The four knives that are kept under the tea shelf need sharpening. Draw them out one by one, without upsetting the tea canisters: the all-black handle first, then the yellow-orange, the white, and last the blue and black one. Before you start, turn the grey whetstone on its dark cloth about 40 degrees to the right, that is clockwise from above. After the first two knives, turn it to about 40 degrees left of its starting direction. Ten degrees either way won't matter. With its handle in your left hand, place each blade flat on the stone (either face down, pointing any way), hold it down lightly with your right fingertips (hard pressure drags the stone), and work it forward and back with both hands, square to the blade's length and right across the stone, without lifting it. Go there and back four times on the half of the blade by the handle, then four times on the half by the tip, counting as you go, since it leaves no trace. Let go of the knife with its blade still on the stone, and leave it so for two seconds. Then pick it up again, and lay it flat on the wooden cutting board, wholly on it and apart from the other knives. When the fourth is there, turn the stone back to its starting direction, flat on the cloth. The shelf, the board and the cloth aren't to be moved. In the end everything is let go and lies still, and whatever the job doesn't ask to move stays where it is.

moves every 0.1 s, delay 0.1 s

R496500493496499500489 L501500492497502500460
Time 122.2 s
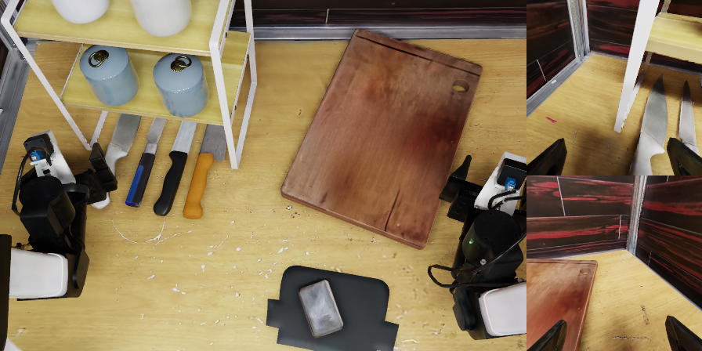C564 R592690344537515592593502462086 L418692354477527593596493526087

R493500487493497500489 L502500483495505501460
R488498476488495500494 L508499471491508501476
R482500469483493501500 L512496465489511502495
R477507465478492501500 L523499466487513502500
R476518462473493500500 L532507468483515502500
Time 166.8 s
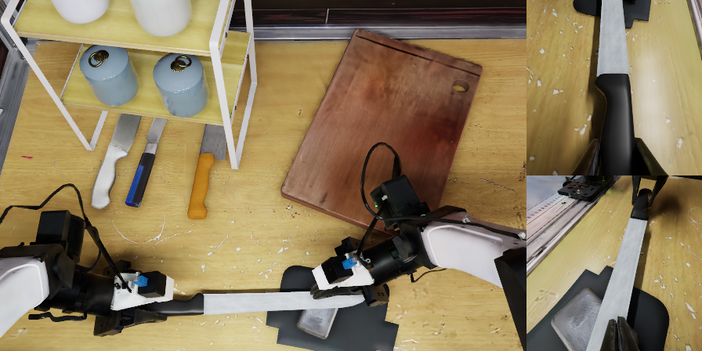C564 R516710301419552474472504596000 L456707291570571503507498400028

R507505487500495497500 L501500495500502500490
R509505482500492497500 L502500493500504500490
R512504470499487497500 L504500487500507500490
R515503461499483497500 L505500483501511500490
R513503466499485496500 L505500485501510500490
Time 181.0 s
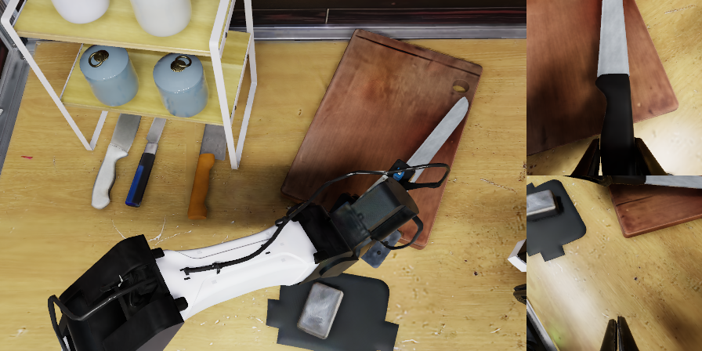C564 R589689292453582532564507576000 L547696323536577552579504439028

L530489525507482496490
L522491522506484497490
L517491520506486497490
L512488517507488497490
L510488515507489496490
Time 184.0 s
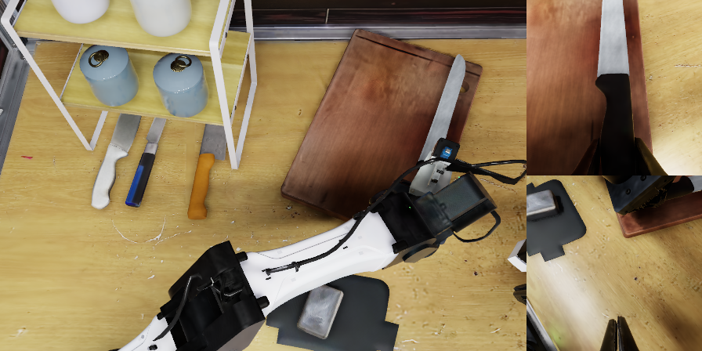C564 R589689292453582532564507576000 L563699333524573564592505460028

L500493500
L500493500
L503496501501500498490
L505498502501500497490
L506503502501500497490
L505508502501500497490
L504512501
L504513501
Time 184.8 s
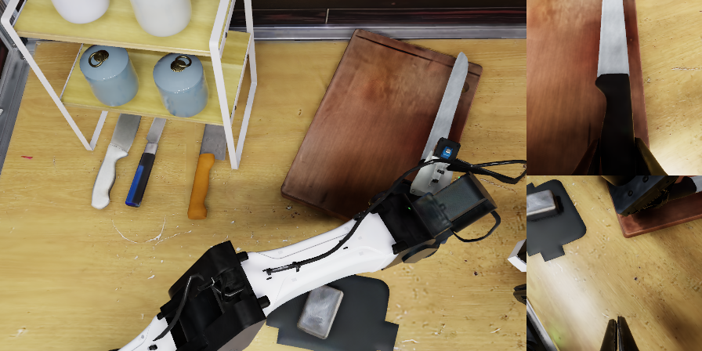C564 R589689292453582532564507576000 L564700333525572564592504460028

L504508501
L505509502
L504513501
L503516500
L502515500
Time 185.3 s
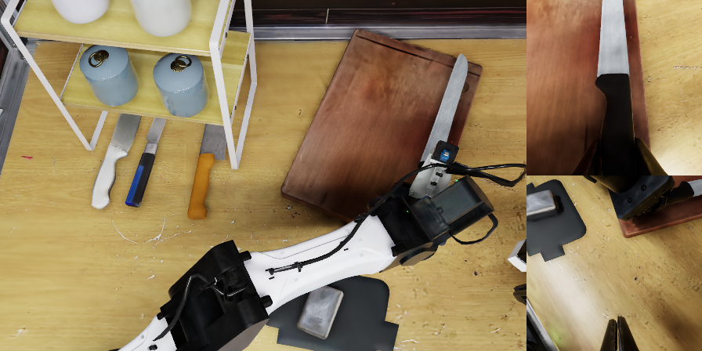C564 R589689292453582532564507576000 L565701334526571565592503460028

L502514500
L502512500
L502511500
L502511500
L501511500
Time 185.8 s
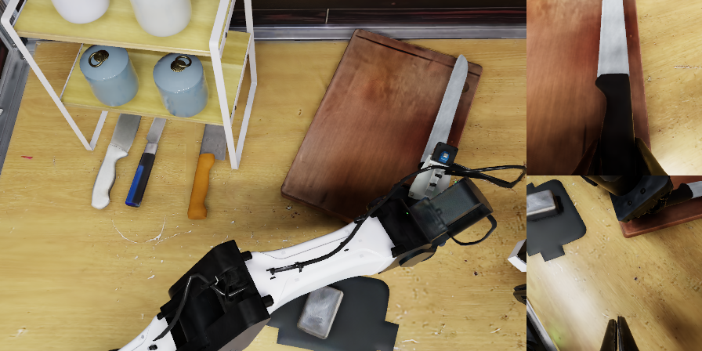C564 R589689292453582532564507576000 L565702334526571565592503460028

L501511500
L500511500
L500512499
L499512499
L499512499
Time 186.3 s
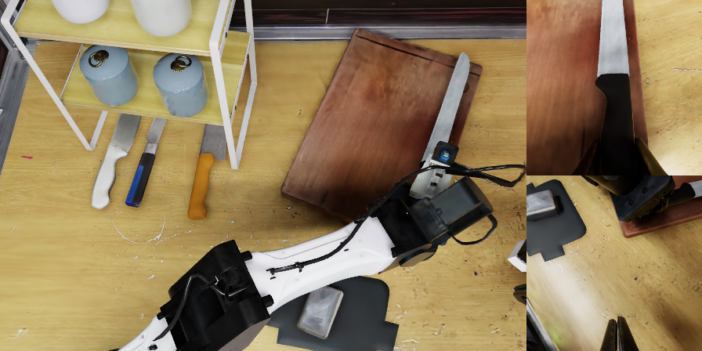C564 R589689292453582532564507576000 L565701334527571566592502460028

L499511499
L499507499
L500502499
L500498500
L500497500
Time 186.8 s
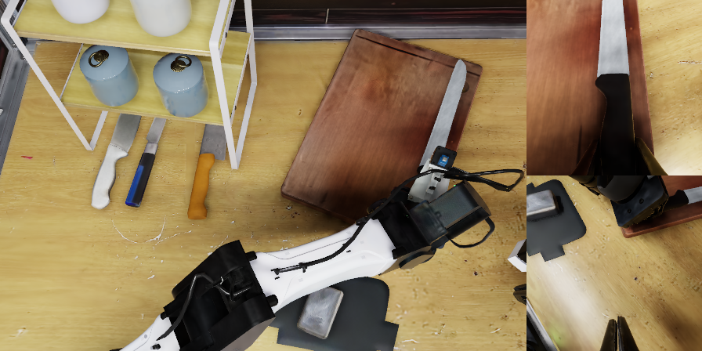C564 R589689292453582532564507576000 L565705334526572565592503460028

L500497500
L500497500
L500497500
L500497500
L500498500
L500498500
L500498500
L500500500500500500514
L500503500500500500514
L500503500500500499512
L499503500
L497491498
L495479496
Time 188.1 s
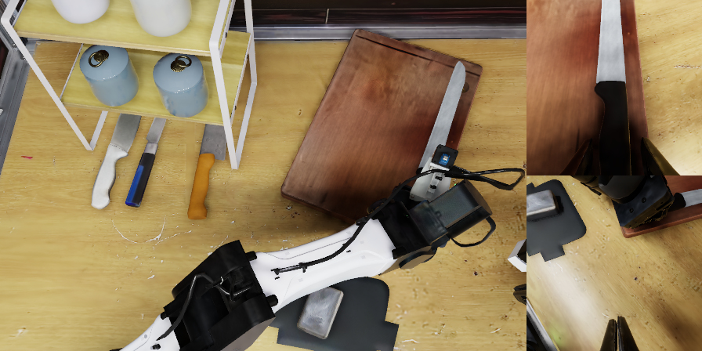C564 R589689292453582532564507576000 L566704334527571565592502460041

L485467488
L476454480
L464457477500499501500
L458464478
L458478482501498500500
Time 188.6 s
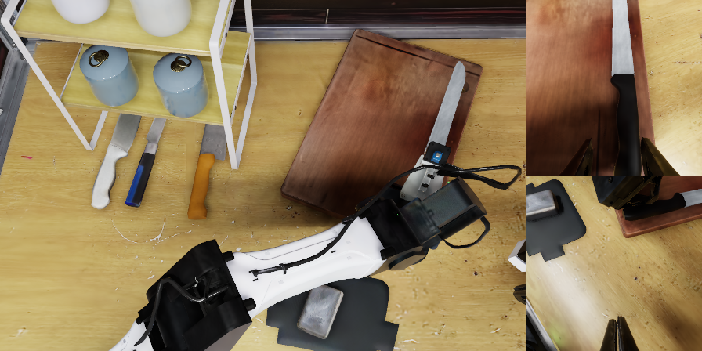C564 R589689292453582532564507576000 L557693329526572565592503460041

L456492488501496500500
L456498493501495500500
L454498496501495499500
L454495500501494498500
L452493505502493497500
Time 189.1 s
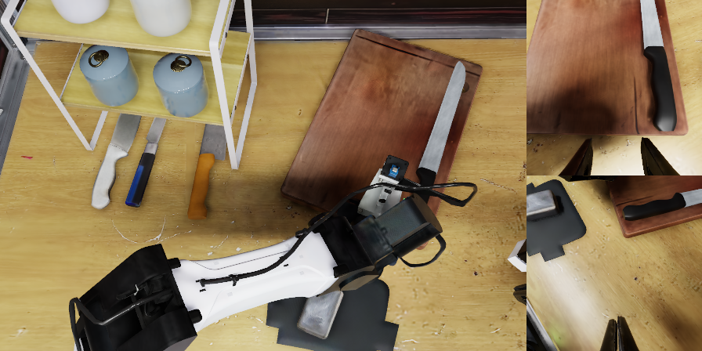C564 R589689292453582532564507576000 L539694324522573565592506462041

L453493506502493497500
L452496506502493497500
L452499505501494498500
L452500505501494498500
L452501505501495499500
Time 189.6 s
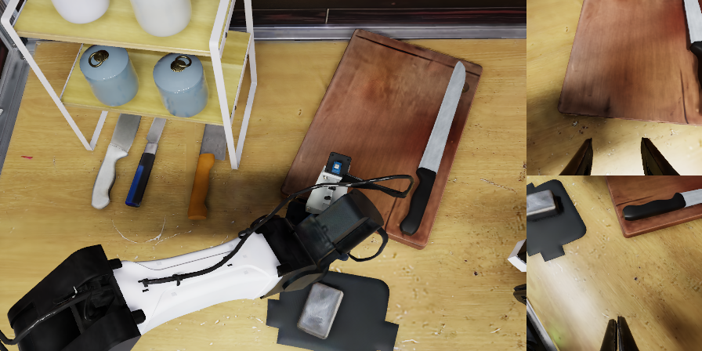C564 R589689292453582532564507576000 L523693326518572567595504470041

L453501504501496499500
L455502504501497499500
L455503503500497499500
L455504503500497500500
L456505502500498500500
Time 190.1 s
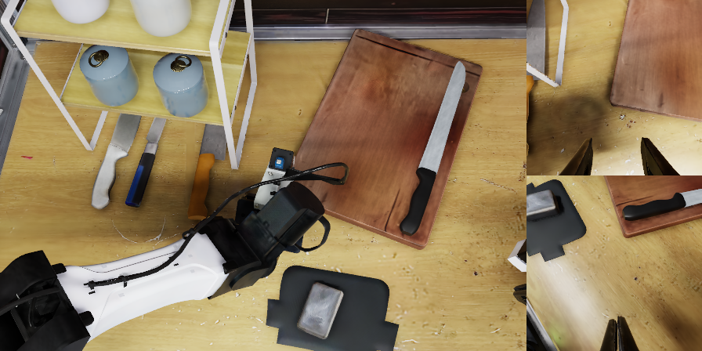C564 R589689292453582532564507576000 L503695330512571570598503479041

L456506502500498500500
L456507502500498500500
L456507502499498500500
L459507501499499500500
L464506500499500500500
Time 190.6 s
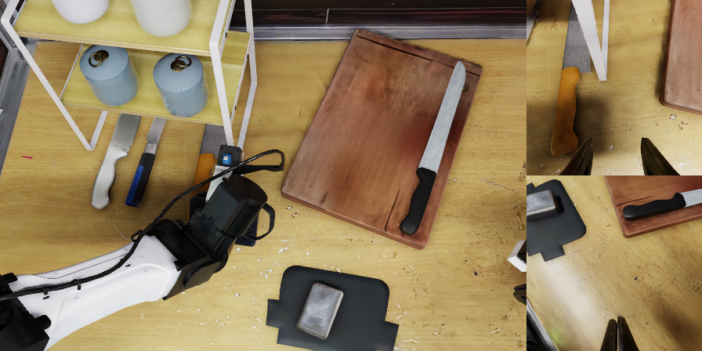C564 R589689292453582532564507576000 L485697333507571570599503487041

L471506499500501500500
L477506498499501500500
L484505497
L486505497
L487505496
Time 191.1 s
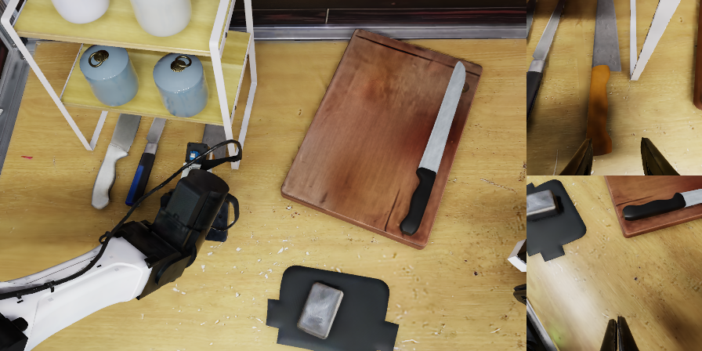C564 R589689292453582532564507576000 L476698334506570571599503489041

L487506495499501500500
L488505495
L489505495
L488505496
L488505496
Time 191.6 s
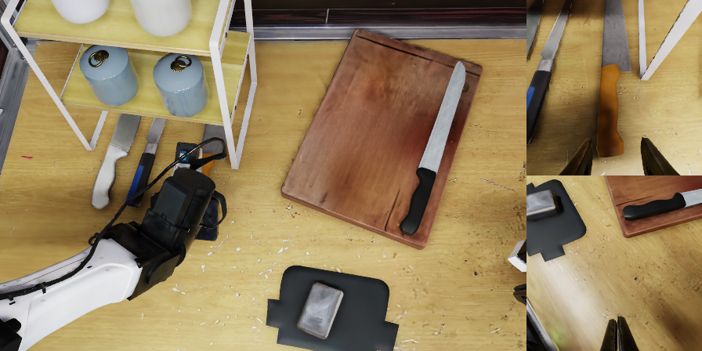C564 R589689292453582532564507576000 L472698335505570571599503490041

L491505495
L495504494
L497503494
L497503494
L497504494
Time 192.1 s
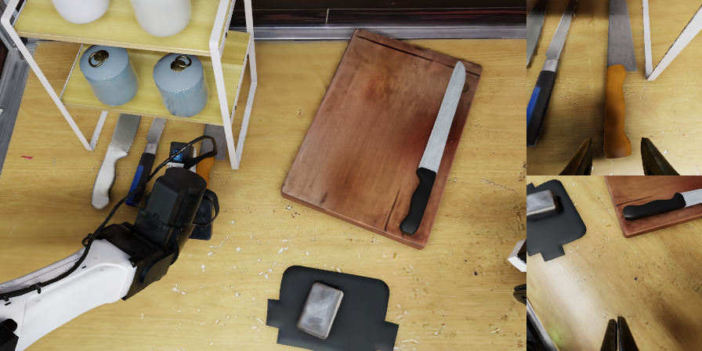C564 R589689292453582532564507576000 L470698335505570571599503490041

L497504494
L497504495
L498502497
hold
hold
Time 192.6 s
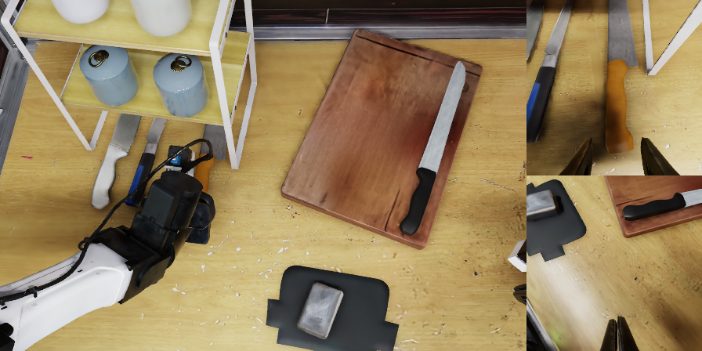C564 R589689292453582532564507576000 L469699334506571570599503488041

hold
hold
L501507513
L502512524
L504517531500499500500
L507511526
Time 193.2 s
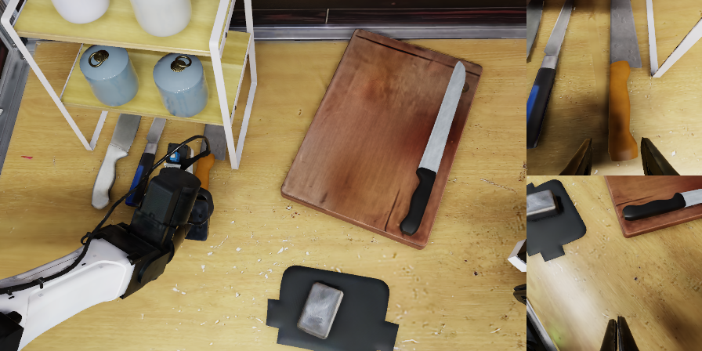C564 R589689292453582532564507576000 L469702337505572570599503489041

L508508521
L507508517503500498500
L505512516
L505513514
L505510513
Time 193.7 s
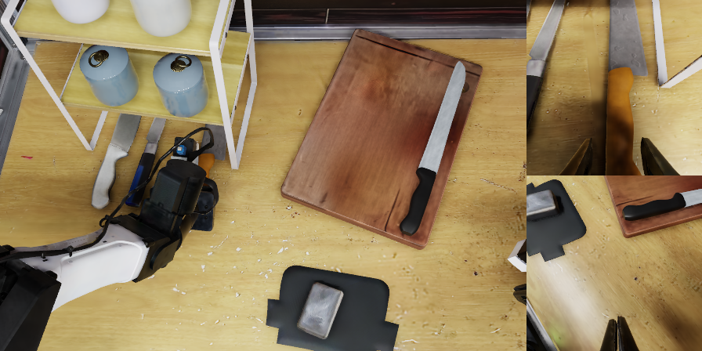C564 R589689292453582532564507576000 L470708342505572570599503490041

L505508512
L505508512
L504508512
L504509512
L504506510
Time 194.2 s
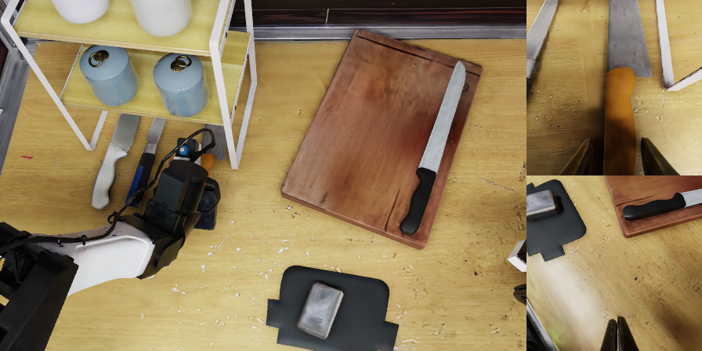C564 R589689292453582532564507576000 L470711344506571570599502490041

L504504509
L504502507
L503502507
L503503506
L503503506
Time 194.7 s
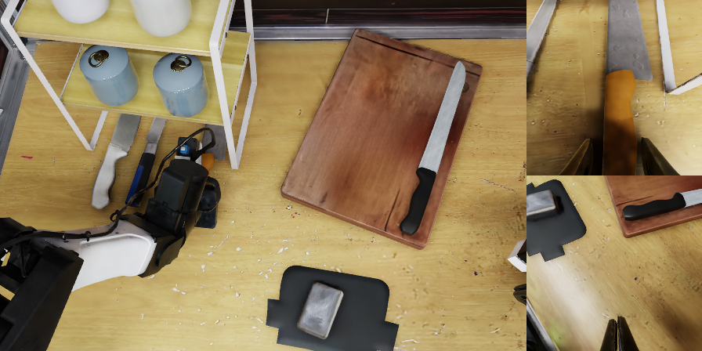C564 R588689292453582532564507576000 L470711345506570571599502489041

L502503505
L501502502
hold
hold
hold
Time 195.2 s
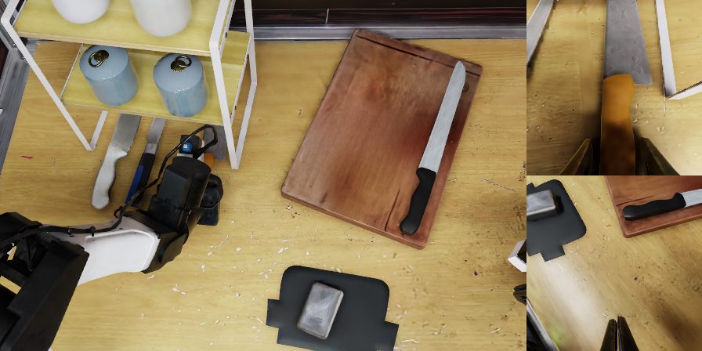C564 R588689292453582532564507576000 L471712346506571571599502489041

L500500500500500500460
L500501500500500500460
L500500500500500501474
L500500500500500501474
L500500500500500501474
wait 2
L496492492499502500490
L493484484499505500490
L485476475499507501490
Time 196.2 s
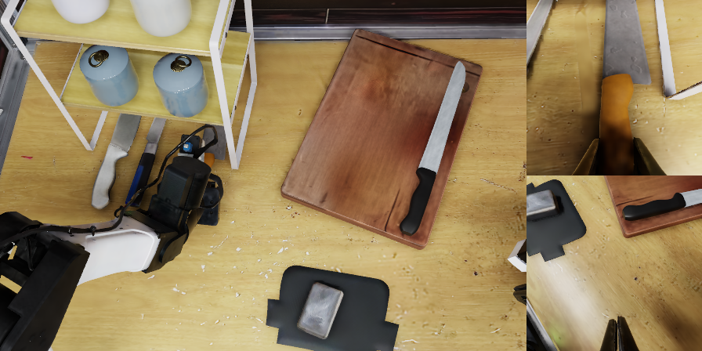C564 R588689292453582532564507576000 L471712345507571570599503488027

L480469468499509500490
L480465471501509499490
L479468472502510498490
L478474470501511499490
L475478467500512500490
